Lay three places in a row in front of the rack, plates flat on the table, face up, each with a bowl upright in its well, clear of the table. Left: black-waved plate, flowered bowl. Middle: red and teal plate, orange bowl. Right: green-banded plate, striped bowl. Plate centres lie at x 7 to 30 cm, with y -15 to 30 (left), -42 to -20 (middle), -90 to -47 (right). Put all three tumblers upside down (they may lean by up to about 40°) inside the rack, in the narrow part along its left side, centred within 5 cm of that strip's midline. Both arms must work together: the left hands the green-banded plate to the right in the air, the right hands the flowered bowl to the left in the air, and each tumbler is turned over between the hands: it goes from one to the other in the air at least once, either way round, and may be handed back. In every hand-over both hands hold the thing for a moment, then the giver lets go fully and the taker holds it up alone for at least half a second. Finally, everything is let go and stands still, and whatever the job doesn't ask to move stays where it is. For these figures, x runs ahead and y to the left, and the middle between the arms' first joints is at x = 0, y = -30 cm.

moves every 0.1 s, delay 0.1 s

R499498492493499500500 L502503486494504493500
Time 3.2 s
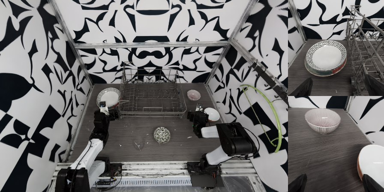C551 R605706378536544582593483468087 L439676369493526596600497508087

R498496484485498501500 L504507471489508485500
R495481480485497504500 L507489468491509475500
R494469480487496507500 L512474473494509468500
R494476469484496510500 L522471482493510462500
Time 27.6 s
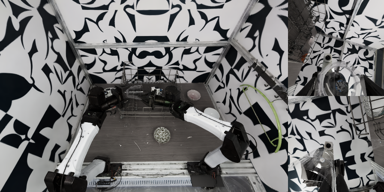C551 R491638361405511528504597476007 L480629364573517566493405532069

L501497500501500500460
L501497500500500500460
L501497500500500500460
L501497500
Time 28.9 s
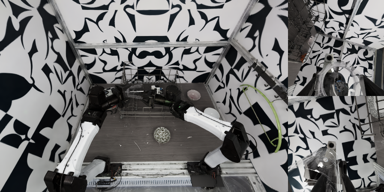C551 R491634361405507529501598479022 L481628365573517566493405532068

R514471489506496506500 L498503500
R526472488506496505500 L499503500
R539482489503497502500 L496511502500498505490
R548493492500499499500 L491518504500495509490
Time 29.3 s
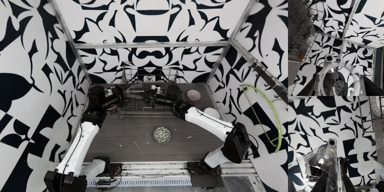C551 R493633359404506526501598480022 L482627364574516566493405531068

R545504498498502497500 L488525516500492519490
R539511501496503496500 L486531527499489527490
R522514499495501496500 L488528538500488534490
R511515498495500496500 L488524543502488538490
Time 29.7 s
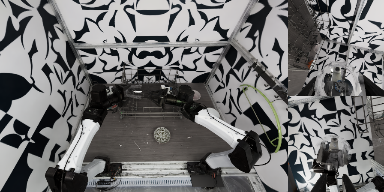C551 R506633359404507529501598480022 L479633370565527571506405531068

R506510498496499497500 L489523543502489540490
R505506498498500498500 L487523543502489542490
R505504499 L485525543501489543490
R505503499 L484525542500489544490
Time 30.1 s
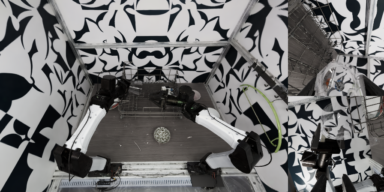C551 R507635359404510528503597477022 L478638385544546577537412531068

R505502499 L482523542499488544490
R504500499 L481520543499488544490
R502499499 L481517543500488544490
L480516542500488544490
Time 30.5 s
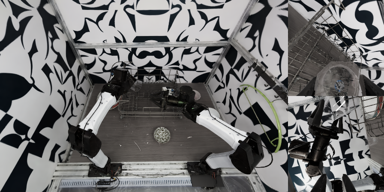C551 R508636359405511528504597476022 L476644400516558580565433536068

L481516540500488544490
L482515540500488544490
L483514539501487545490
L484514538501487545490
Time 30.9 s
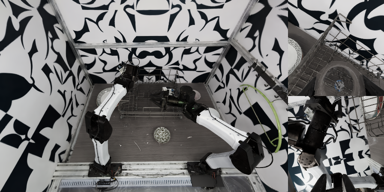C551 R508636359405511528504597476022 L474649415485557581582462542068

L488516537501487542490
L491517537502488539490
L495517532502491531490
L498518526501493524490
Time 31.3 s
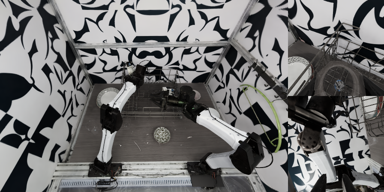C551 R508636359405511528504597476022 L473657429459546579587494549068

L498508514501495516490
L498499506502496509490
L498494500502496506490
L499492499503497503490
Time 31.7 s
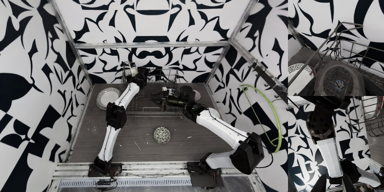C551 R508636359405511528504597476022 L473661434451540578586507551068

L500496499502497503490
L500502498500498503490
L500503499500498502490
L500504500
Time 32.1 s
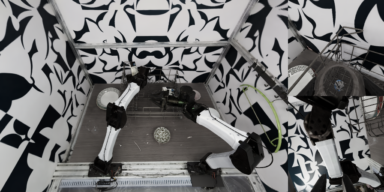C551 R508636359405511528504597476022 L473659434449537578585507552068

L499504500
L500503500
hold
hold
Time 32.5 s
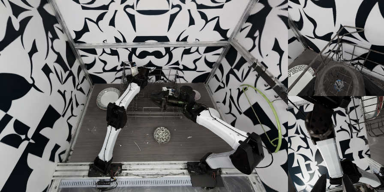C551 R508636359405511528504597476022 L473660434448536577584509553068

hold
L498513501498501498490
L495526501497501496490
L491540499493502495490
L487543497491502494490
L484530497493501493490
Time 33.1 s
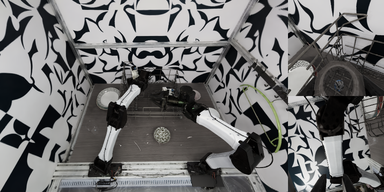C551 R508636359405511528504597476022 L473671433448541575585513552068

L481518500496500492490
L485512500498499492490
L490511500499500492490
L495511499499500492490
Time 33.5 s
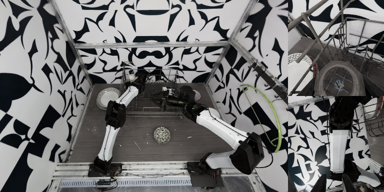C551 R508636359405511528504597476022 L468681433449548571585514552068

L497514499499501493490
L497515499498501494490
L497519498497501495490
L498512499498501496490
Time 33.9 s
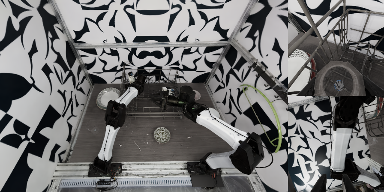C551 R508636359405511528504597476022 L467686433450551570585512551068

L498508499499500496490
L499506499499500497490
L499505499499500497490
L498505500499501497490
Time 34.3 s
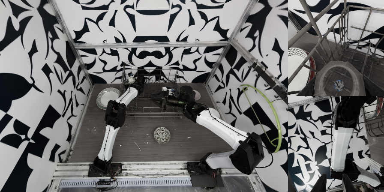C551 R508636359405511528504597476022 L467687432451552570585511552068

L497505500499500497490
L499505499499501497490
L499502499
hold
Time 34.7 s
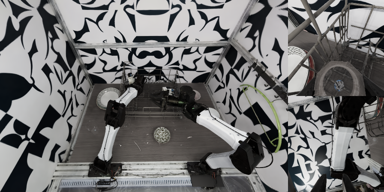C551 R508636359405511528504597476022 L467689433452553570585510551068

hold
L500498498
L500498498
L500499498
L500498498
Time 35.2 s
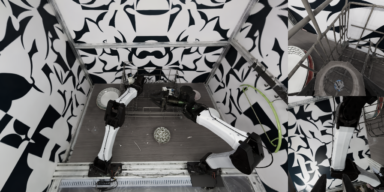C551 R508636359405511528504597476022 L467689433452553570585509551068

L501498498
L500498498
L500498498
L499498499
L499498499
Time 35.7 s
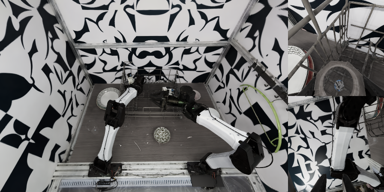C551 R508636359405511528504597476022 L467689433453554570586508551068

L499498499
L499498499
hold
hold
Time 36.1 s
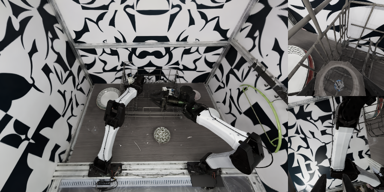C551 R508636359405511528504597476022 L467689432453554570586509551068

hold
hold
L499497501501499500514
L499496501
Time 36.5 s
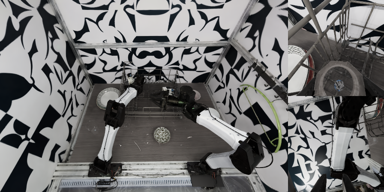C551 R508636359405511528504597476022 L467689432453555569586509551068

L499495501502499500506
L500492503503499500494
L499492502504498500500
L498493501503497500500
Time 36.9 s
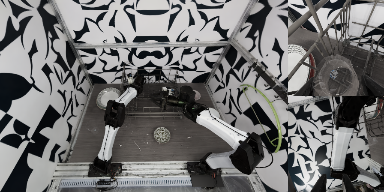C551 R508636359405511528504597476022 L466690432453555568586511551075

L503486493503497500500
L508478486504497501500
L513466484506498502500
L518460483507500504500
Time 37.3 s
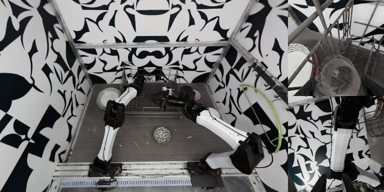C551 R508636359405511528504597476022 L466688429451555568585511552075

R501505499502498497500 L526459484505504500500
R501510497505497494500 L531464485502508497500
R494518493511493488500 L532463482497515489500
R486525489516489483500 L534457479494521481500
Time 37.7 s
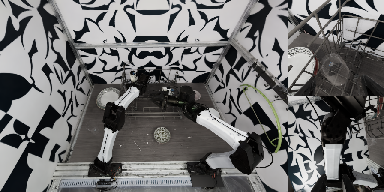C551 R508636358405512528507598480022 L474676424455553572587509548075

R477528485521484479500 L530454476491525474500
R471529482524481477500 L528455473489527471500
R469529479526479475500 L526463472486529469500
R471530478527479474500 L523474471483529469500
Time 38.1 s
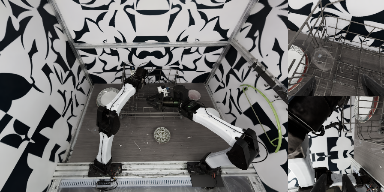C551 R501643356405525519525597501022 L482660416486565575596490527075

R472531478527479474500 L520480468480529470500
R474532479527479473500 L519482463479529471500
R474534478527478473507 L501472474486519478500
R475534478527478473507 L481465486493509485500
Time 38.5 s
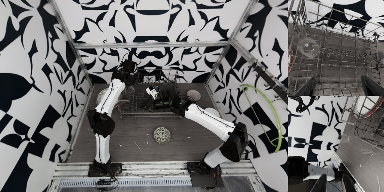C551 R491649349409542508542584534024 L483650408521575563593465510075

R477535476526476473510 L460470494500495498500
R478535476526476472506 L447488498501485510500
R482539482526475472509 L446511498499478519500
R487544487525475472506 L444510498503473524500
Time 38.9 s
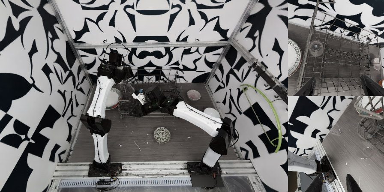C551 R480655343419559503546560565036 L470638405520574565591462515075

R493550495524475471500 L445505499506470527500
R496553500523475470500 L447498503511469528500
R498555503523475469500 L449495507513469528500
R500555504523475469500 L447497506513468528500
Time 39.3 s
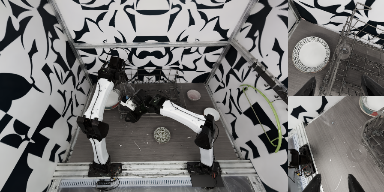C551 R473667343435576503539530587040 L454643401482574565591488539075

R500556505521475470500 L444495505514467528500
R499555507519476472500 L442492502514467528500
R498548505515481477500 L440490499513469525500
R498542502511485481500 L436489496513470522500
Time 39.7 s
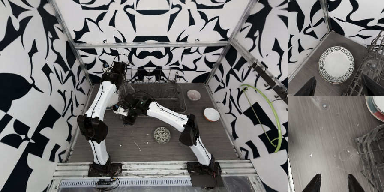C551 R468682346453588509521501598040 L438645400446561558577509563075

R502526497506490486500 L431485491511472516500
R504514496503494491500 L426480487510474511500
R507508494500497493500 L438474488511479506500
R507507494499498494500 L451473489510485503500
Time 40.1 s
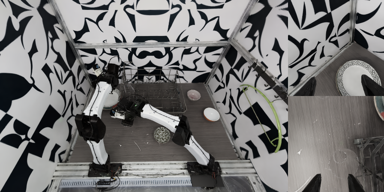C551 R466688348460591513512491599040 L417643396424548544557516581075

R507506493498499495500 L474479495509491502500
R506507493498499495500 L488484500507495502500
R505508494498499496500 L498490503506498502500
R503507495498499497500 L499492504505498501500
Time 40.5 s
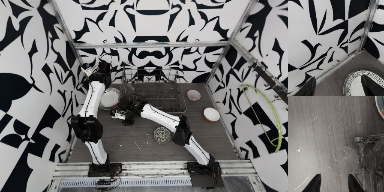C551 R467689347462592512511491599040 L407639393419545538548514586075

R501505497 L499493504505498501500
R500503498 L499493504505498501500
L499495504504499501500
L500496504503499501500
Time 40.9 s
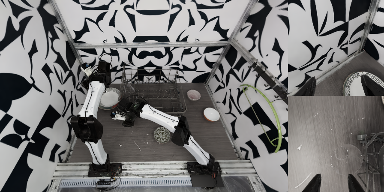C551 R468690346465593511510492599040 L407638393418544538547512587075

R499498500 L500499503
R499498500 L501500502
R499498500 L501502502
L501503502
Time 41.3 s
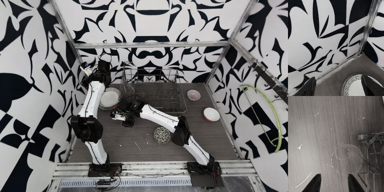C551 R468691346465593511510492599040 L407636394418542539546510588075

R499498500 L501503502
L501503502
L501504501
L501504501
L501504501
L501504501
L500504501
L500504501
L500504501
L500503501
L500502500
hold
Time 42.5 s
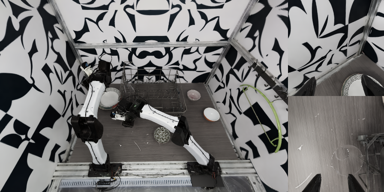C551 R468690346464593511510492599040 L407637394418542539547510588075

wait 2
R493511501501501501500
R485523503502501503500
R486532502
R488534501
